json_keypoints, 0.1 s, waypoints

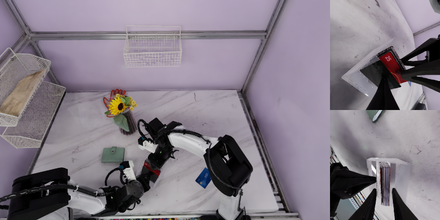R 228 -24 76, -15 34 -93, 77 -55 -32, 29. L 191 8 45, 72 -45 -53, 10 -69 72, 0. Camera -115 -65 882, 63 -1 -78, -2 -100 0
{"right": {"points": [246.4, -64.4, 187.4, 209.1, -10.6, 83.9, 247.3, -37.6, 67.9]}, "left": {"points": [104.1, 62.0, 108.4, 191.8, 1.5, 52.4, 189.9, 15.3, 38.0]}}

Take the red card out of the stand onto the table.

{"right": {"points": [249.7, -63.9, 191.9, 216.1, -7.5, 88.5, 254.1, -34.4, 73.1]}, "left": {"points": [101.3, 64.4, 105.7, 186.5, 2.0, 47.9, 184.7, 16.0, 33.6]}}
